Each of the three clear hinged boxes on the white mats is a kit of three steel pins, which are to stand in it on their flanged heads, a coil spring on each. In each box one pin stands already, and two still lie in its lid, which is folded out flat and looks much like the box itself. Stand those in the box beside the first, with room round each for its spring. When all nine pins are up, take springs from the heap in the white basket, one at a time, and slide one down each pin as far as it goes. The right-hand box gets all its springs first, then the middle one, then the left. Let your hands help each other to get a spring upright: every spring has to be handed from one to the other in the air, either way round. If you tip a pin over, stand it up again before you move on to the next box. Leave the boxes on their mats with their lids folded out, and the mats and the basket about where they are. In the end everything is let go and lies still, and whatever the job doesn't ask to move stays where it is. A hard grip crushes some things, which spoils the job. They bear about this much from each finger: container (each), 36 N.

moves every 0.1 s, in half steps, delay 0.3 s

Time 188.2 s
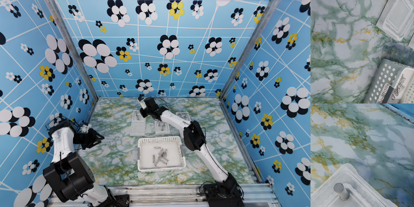C548 R477698408448563558574499567011 L424677335552579532566439544031

R494526502
R496528500
R496528500
R497530499
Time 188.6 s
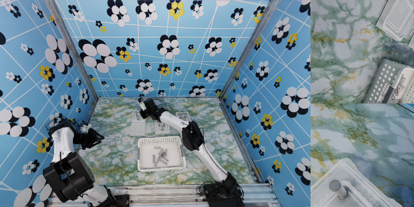C548 R477702409449564558574499567011 L424677335552579532566439544031

R497530499
R499528498
R499532498
R500534496494500496490
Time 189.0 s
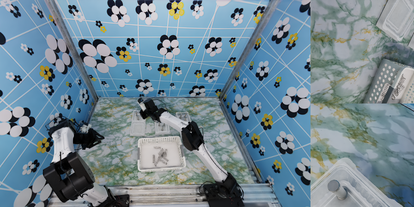C548 R476702409448563558574499567011 L424677335552579532566439544031

R500534496494500496490
R500530496494500496490
R500522496
R501514497
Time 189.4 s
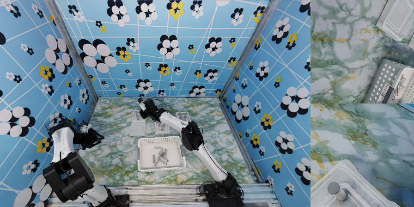C548 R476704409448563558574499567011 L424677335552579532566439544031

R501508497
R501504497
hold
hold
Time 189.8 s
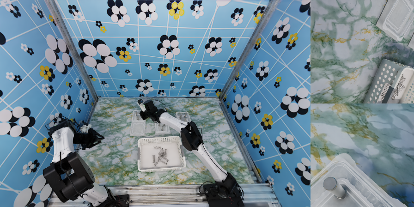C548 R476706409449564557574499567011 L424677335552579532566439544031

hold
hold
hold
R500500500500500500514
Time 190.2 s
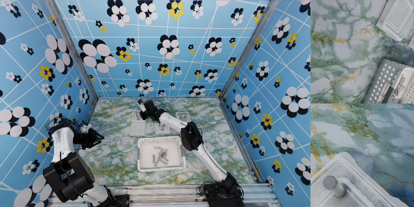C548 R476706409450565557574499567011 L424677335552579532566439544031

R501500502
R501498502500500500511
R503498503
R502484504503500501500 L514504498501506502500
R502470504503500503500 L527506497501510506500
R500442504507500506500 L555512491503520512500
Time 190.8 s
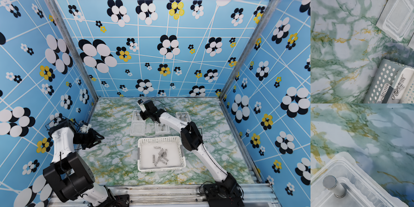C548 R476706409449565557574499567023 L424678335552579532566439544031

R501416506510500509500 L576512489506528519500
R500408504511500510500 L566504491508526518500
R508390499512500512500 L562502493511524521500
R516376491512498512500 L563508495510526522500
R519380489510496513500 L564512492510524522500
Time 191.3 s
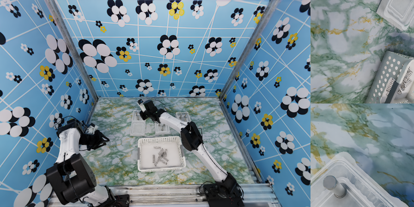C548 R476705409449564557574499567023 L435681333552582525574443536031

R531390476508490514500 L571510493510528522500
R547408462503486512500 L569512494510526524500
R556426458500486509500 L563510495510524522500
R556424458500484509500 L564510496511524521500
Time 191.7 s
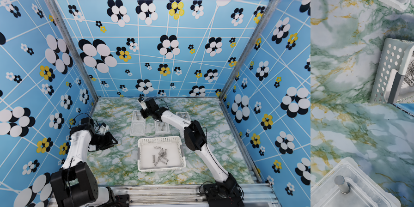C548 R478696406447563557574500568023 L444683332548585520582448525031

R554426455500482509500 L560510498511522521500
R559432444497478508500 L564512496512524523500
R539440459500482509500 L542504501512516517500
R542444456499482507508 L542504501512514517500
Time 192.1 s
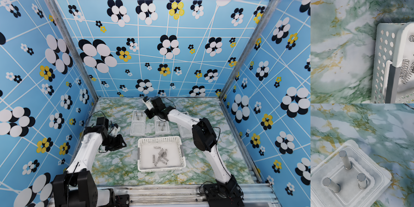C548 R488691400445566551570504571023 L457686329543589514589456510031

R547452447496480506508 L546506502512516517500
R563458434493478503505 L564510496512522519500
R548456451495484504500 L548504499512516512500
R550454450495484504500 L545506502511514515500
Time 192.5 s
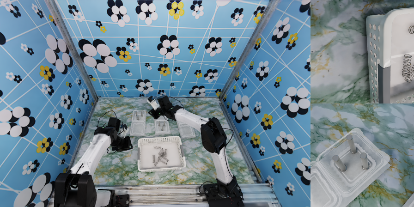C548 R496687392440567544565509576031 L467688328536593510593464497031

R553460440493480503500 L548510501510516518500
R568470425489478500500 L566514497511524519500
R551470441492482501500 L549508503510516513500
R551468441492482501500 L546502511512514512500
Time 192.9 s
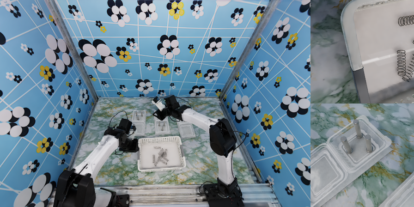C548 R504683387437568538561512578031 L475690327531595509594470487031

R555470435490480502500 L554500514514516513500
R568476420487478499500 L572502510513524516500
R553476436489482500500 L558498512513518510500
R553472436490480502500 L554496514514516512500
